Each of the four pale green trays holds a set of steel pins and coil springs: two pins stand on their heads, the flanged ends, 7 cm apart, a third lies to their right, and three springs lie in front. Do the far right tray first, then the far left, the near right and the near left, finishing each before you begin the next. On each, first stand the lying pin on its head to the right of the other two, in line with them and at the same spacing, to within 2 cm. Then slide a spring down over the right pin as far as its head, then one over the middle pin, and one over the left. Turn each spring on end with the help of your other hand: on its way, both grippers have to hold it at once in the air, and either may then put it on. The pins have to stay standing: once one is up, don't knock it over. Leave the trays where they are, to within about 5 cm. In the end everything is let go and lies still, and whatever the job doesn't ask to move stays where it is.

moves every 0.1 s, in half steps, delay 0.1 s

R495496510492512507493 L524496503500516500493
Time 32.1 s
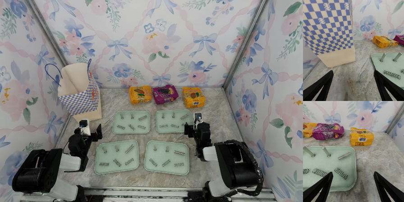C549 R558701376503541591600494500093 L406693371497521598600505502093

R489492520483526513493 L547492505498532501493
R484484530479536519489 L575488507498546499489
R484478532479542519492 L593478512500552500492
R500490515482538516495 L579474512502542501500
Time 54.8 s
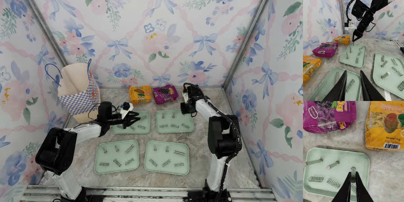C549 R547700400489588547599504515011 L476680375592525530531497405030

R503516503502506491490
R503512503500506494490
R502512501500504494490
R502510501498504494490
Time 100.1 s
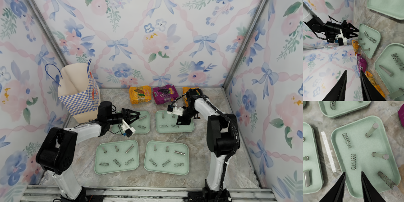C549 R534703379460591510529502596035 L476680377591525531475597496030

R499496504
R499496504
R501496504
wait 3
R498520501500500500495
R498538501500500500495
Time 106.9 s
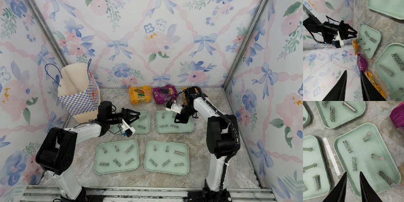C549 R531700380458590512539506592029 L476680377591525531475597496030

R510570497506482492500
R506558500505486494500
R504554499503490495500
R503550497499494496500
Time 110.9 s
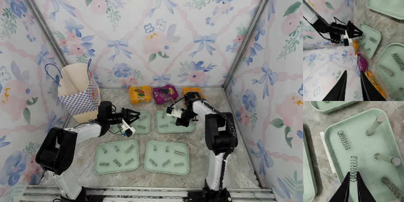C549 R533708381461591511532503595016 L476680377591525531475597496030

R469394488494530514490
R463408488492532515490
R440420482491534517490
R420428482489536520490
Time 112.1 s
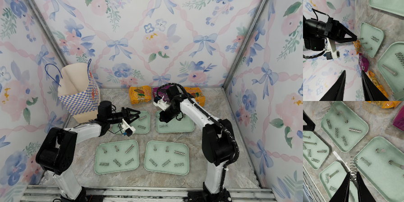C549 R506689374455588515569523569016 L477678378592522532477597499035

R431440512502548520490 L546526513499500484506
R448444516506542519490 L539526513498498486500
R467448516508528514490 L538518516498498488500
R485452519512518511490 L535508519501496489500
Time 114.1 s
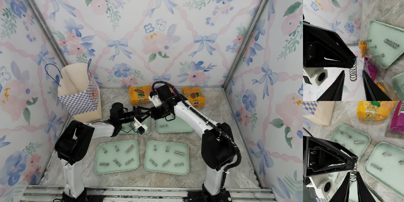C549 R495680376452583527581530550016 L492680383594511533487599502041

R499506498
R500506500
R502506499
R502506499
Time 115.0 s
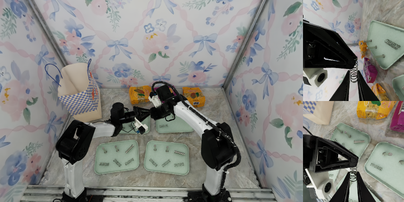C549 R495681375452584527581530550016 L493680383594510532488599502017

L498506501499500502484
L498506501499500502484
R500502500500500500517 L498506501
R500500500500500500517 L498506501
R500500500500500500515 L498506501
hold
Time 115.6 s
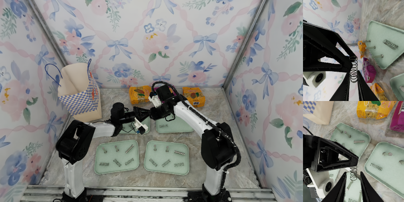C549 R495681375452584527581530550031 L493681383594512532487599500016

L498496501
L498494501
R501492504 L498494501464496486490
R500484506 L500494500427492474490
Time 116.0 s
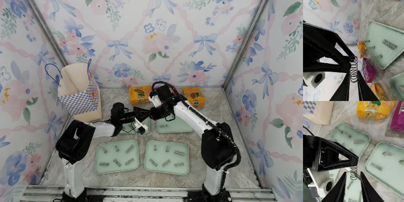C549 R495681375452584527581530550032 L493682383594513532487599499016

R500474515 L500494500397488462490
R499472519 L500496500380486457490
R501480523 L500494500374486454490
R499490519 L500494500376486456490
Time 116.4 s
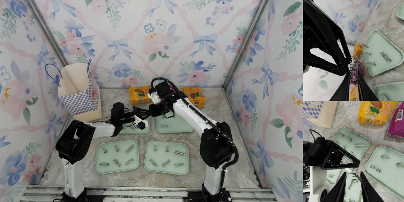C549 R493676378451583529581530551032 L493682383594513532503590456016

R503498511493500498500 L500494500404490464490
R505504511493500498500 L500494500411490466490
R505506511 L500496500415490467490
R502504514 L500494500413490468490
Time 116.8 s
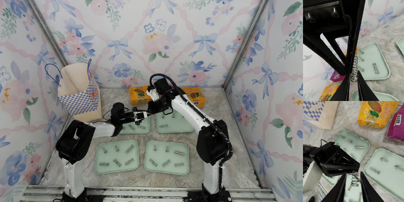C549 R492675381452583528581530551032 L493682383594512532520556420016

R503504510 L500494500436494475490
R503504510 L500494500424492471490
R503506511 L500494500406490466490
R503506511 L500494500424492471490
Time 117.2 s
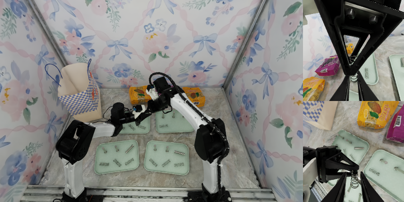C549 R492675383452583527581530551032 L493681382594512532529520407016

R503508510 L500494500451494481490
R503506503 L500494500476498489490
R504502501 L500496500488498493490
R504500501 L500494500494500495490
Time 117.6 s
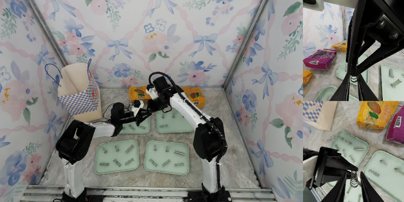C549 R491676384452584527581530551032 L493681382594512532533493406016

R504500501 L500494500
R504500501 L500494500
R504502501 L500494500
R504504501 L500494500
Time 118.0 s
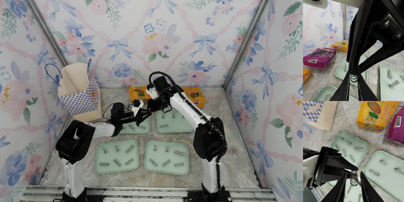C549 R492675384452584527581530551032 L493681382594512532533490406016

R502504499 L501496498
L501496498
hold
hold
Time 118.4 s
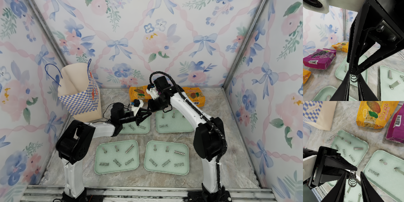C549 R492676385452584526581531550032 L493681383594511532533491406016

hold
hold
R500500500500500500467
R500500500500500500467
R500500500500500500484
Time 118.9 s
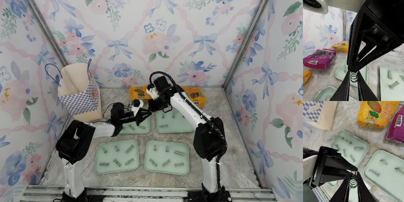C549 R492676384452584526581531550016 L493681382594511532533491406016

R501502502502502499484
R501500502502502499484
L498502499500500500515
L495502497500500500515
L474500491500500500513
L456500484
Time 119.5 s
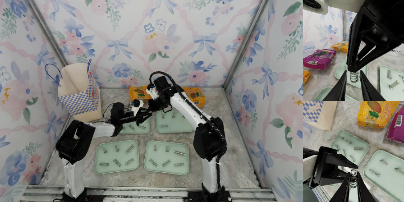C549 R492676384452584526581531551016 L493681382594511532533491406030

R526506511496516501490 L433496478501500510500
R551512518490530503490 L418476477507500517500
R575514526489536503490 L430460477512504519500
R587506532491536505490 L448470474510506520500
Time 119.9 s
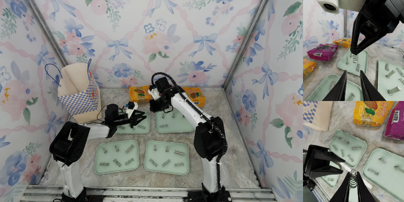C549 R496679386454585526584532544016 L483682380593516533534492406030

R587496532493534506490 L462496472502506522500
R558486520498522507490 L476512476498504520500
R555486517498520507490 L485510479496504514500
R560486518498522507490 L490500486498502507500
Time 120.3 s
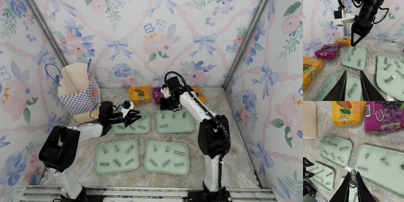C549 R510683392459586529590534526016 L478680378592522531533498406030

R571490520496524507490 L493494490
R560488518497520509490 L493488492
R562490519497520509490 L494486493
R560496518495520510490 L496486493
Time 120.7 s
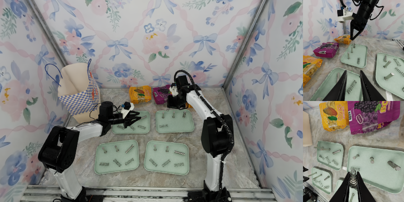C549 R521684396462586532592536514016 L477681377592525531532498405030

R566504520492524509490 L496492495
R548504515492518509490 L499500496
R549518517492520509490 L499504498
R543530516490520509490 L500504500
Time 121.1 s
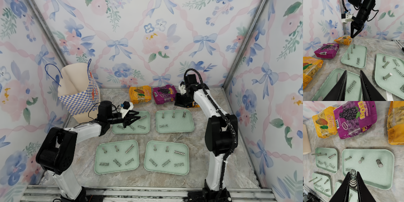C549 R532684399464586536593538502016 L477680377592524531532499405030

R541536517490520509490
R536538514490518507490
R526532511492512507490
R510530505492512507490
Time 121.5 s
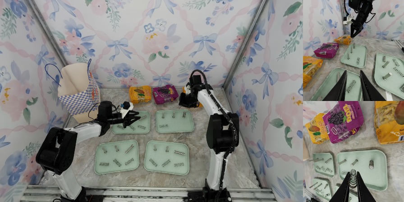C549 R539688402466587536592539492016 L477680377592525531532498405030

R498530501492512507490
R493530498492514507490
R495532497493514506490
R498530499493514504490
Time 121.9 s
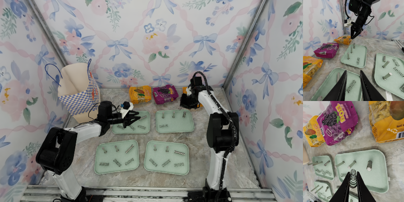C549 R541692402467587536590541485016 L477680377592525531532498405030

R496526501495512504490
R497522503495512504490
R494522502496510501490
R494520500496508501490
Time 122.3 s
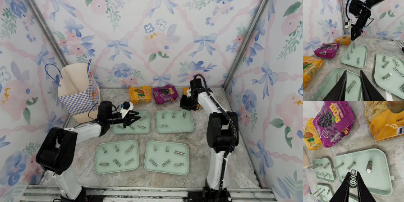C549 R541695402467587537588542479016 L477680377592525531532498405030

R493516498
R493510498
R491508498
R491508497
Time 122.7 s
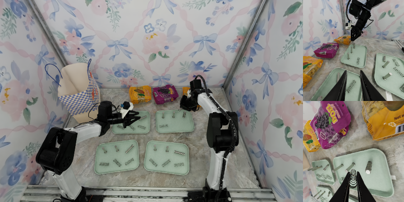C549 R541696402468587537587542476016 L477680377592525531532498405030

R491508497
R493508496
R495508497
R499508498
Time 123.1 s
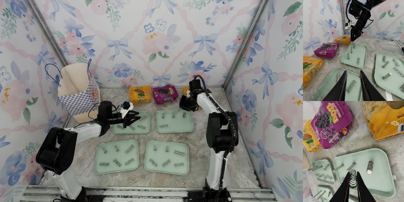C549 R540696402468587537587542476016 L477680377592525531532498405030

R499506498
hold
hold
hold
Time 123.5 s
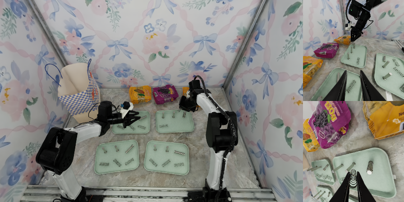C549 R540697402468588536587542475016 L477680377592525531532499405030

hold
R496500499
R489500499
R485500500
R485500500
R486498502
R488498502
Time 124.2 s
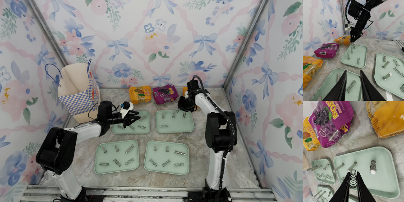C549 R538697401468588536588542476016 L477680377592524531532499405030

R486500502
R486500502
R490500503
R497500503
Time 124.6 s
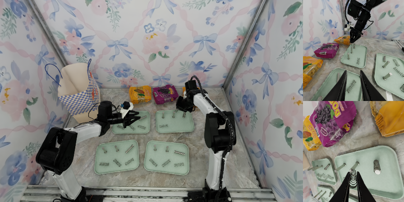C549 R535697401468588536588542476016 L477680377592524531532499405030

hold
hold
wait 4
R498498501500498500490
R496500499
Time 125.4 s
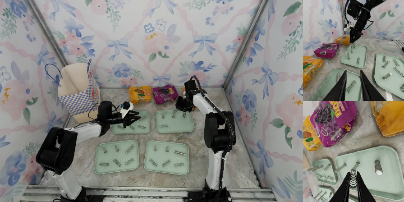C549 R535697402468588536588542476016 L477680377592525531532499405030

R491498498
R489496499
R485496498500496500490
R484496496
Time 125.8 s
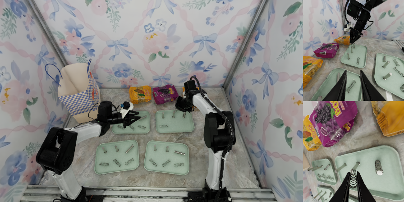C549 R534698401468588536588542476016 L477680377592525531532499405030

R489496497
R494496500
R496496499
R496496499
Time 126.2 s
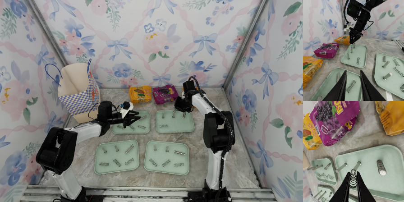C549 R533698401468588535588541477016 L477680377592525531532499405030

R496496499
R496496501
R498496501
R500496500
R500496500
R500496500
R500496500
R500496500
R501496502
R497496503507484494490
R495496504511470488490
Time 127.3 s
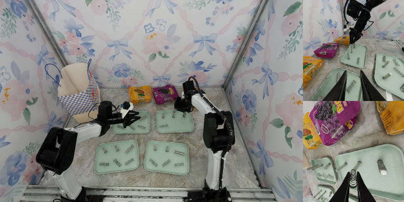C549 R533698401468588535588541477016 L477680377592525531532499405030

R492498502516458483490
R490502501518450478490
R489504499520446477490
R491506498520444475490
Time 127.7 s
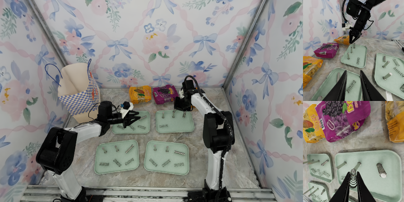C549 R532697401468588535593536496016 L477680377592525531532499405030

R494506500520444475490
R494504500522444475490
R493504498522444475490
R491504498522444475490
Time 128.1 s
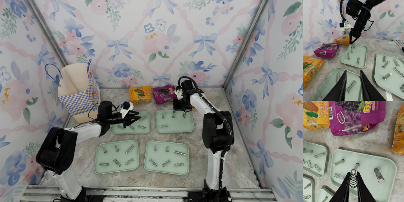C549 R531697401468588535594525523016 L477680377592525531532499405030

R493504496522444477490
R493504496522444477490
R494506495522444477490
R494506493522444477490
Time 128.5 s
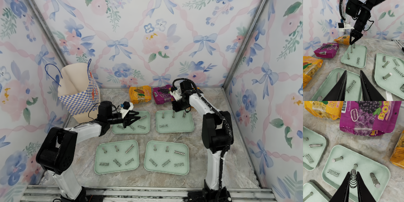C549 R530697401468588535587513548016 L477680377592525531532499405030

R496508493516458483490
R498510494511472488490
R499514496507484494490
R501518496505490496490
